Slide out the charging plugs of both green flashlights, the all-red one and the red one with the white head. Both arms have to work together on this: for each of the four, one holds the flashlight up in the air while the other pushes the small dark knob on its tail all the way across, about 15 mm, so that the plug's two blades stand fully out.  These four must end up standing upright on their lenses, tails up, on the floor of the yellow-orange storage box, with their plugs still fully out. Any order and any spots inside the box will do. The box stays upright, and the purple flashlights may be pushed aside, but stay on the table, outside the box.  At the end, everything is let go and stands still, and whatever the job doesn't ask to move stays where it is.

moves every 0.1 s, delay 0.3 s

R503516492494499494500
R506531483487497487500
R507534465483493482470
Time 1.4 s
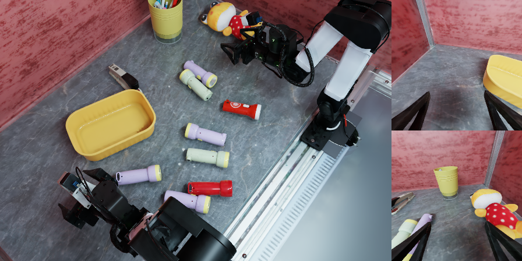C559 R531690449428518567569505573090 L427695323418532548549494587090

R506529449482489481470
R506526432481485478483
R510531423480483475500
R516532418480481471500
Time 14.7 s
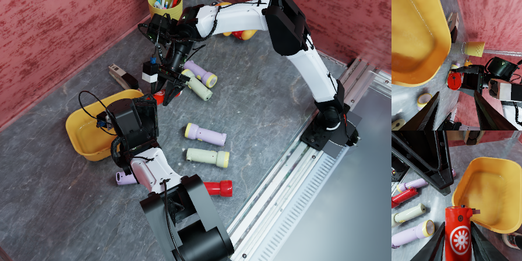C559 R477692387460561431418511557037 L473681377507545589502411545056

L502508507498500496500
L503514515496499492500
L504518522495501492500
L503519527495502494500
L501514524497502496500
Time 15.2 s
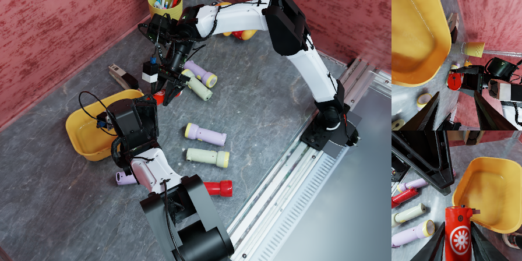C559 R477692387460561431418511557037 L473682377508546589500411546056

L502512520497502497500
L501509513498501498500
L500506508
L499505505
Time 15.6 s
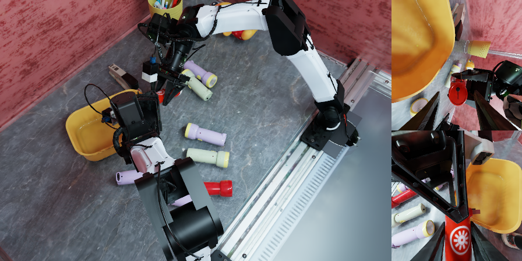C559 R477692387460561431418511557037 L475686384511548587496413549056

L498504505
L498504505499500499460
L498504505499500499460
L499504504499500499463
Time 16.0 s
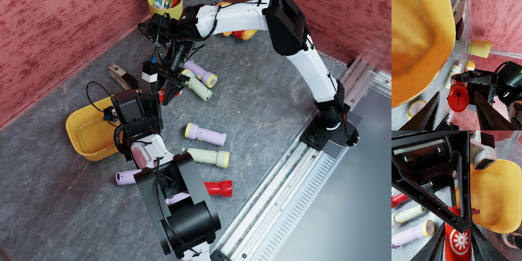C559 R477692387460561431418511557037 L475687385512549587496413549056

L499505501498500499470
L499504501498500499470
R500500498 L499504500498500500470
R500500497 L499504500
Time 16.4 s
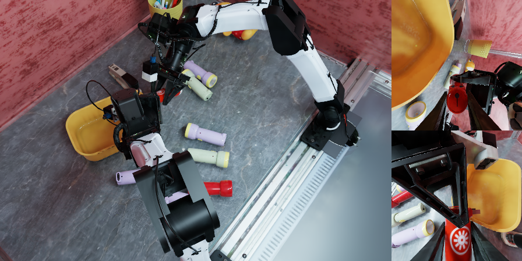C559 R477692387460561432419511557037 L475687386513548587496413549031

R500500496 L500504499
R500500496500499500525 L499504499
R500500496500499500525 L499504498
R500500497500499501523 L500504498
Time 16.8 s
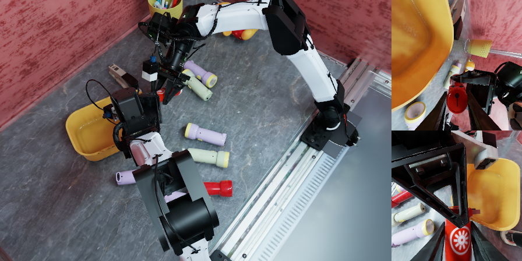C559 R477692388460561432419511558037 L475687387513548587496413549031

L501497500
R500500505 L501491502504501501490
R501500505 L501491502504501501490
R501500503 L501491502504501501490
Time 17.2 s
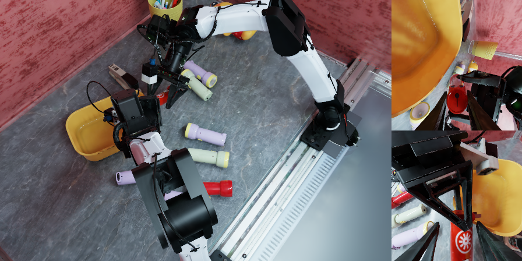C559 R476692385461561431418511556061 L474691386513552584494415553031

R504497509500503499500 L501491502504501501490
R506494515501505498500 L501492501503501501490
R513488529503514494500 L501494500
R519483540505523490500 L502495500
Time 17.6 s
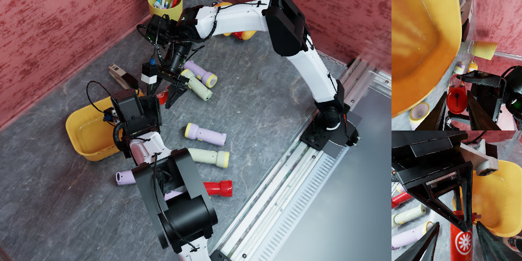C559 R476692385461561431418510556061 L474690386512552585495415552031

R525486541506534482500 L497498495497501505490
R525491540507541477500 L493501491493501509490
R524502534506547473500 L480493489489500519490
R524512532505552471500 L467483489486500526490
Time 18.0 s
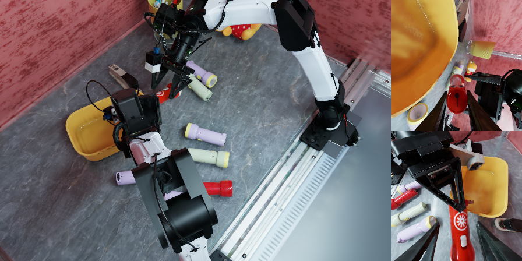C559 R480687393454563438426512566061 L474689386512550586496414551031

R524520532503555471484 L449467487482499535490
R524523531503557473484 L435460482478499541490
R524524531503559476490 L425468470470498542490
R525524530504560478500 L423481460462498541490
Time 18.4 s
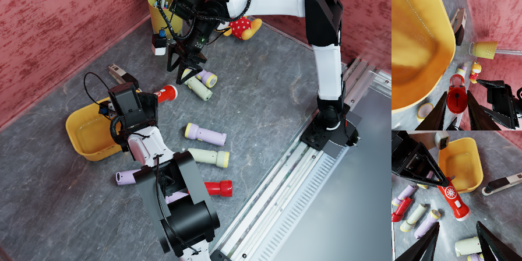C559 R488683403449577462464521591058 L470686386506557582511418557031

R524524529505559481500 L424503453455499535490
R524525527506558484500 L426524450450498529490
R522526523507551486500 L436541452452498520490
R520525519507544488500 L445544455456498514490
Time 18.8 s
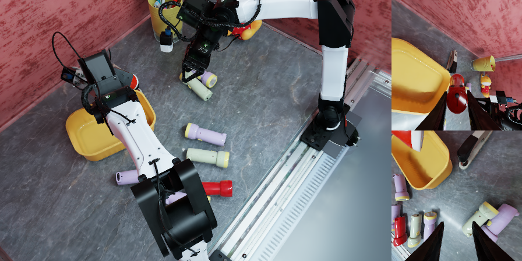C559 R496689408457589487519523595045 L448665383477564573540438567031

R514519515507533491500 L462538464466499508490
R512519512507524492500 L473529473475499505490
R510517510506515493500 L486521480482499502490
R509516508505510494500 L492516485487499501490
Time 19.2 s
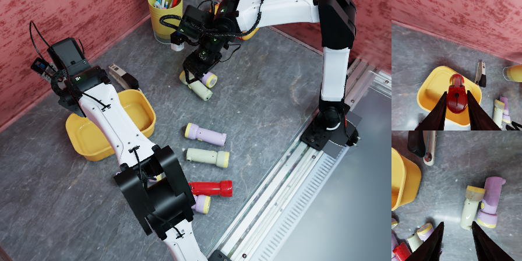C559 R501695412467594506560516578045 L428669375459578547548475584031

R508515507504506494500 L493514488490498500490
R507515506504505494500 L494515489491498500490
R506514506504504495500 L494514490492498499490
R506514506504503494500 L494514490492498499490
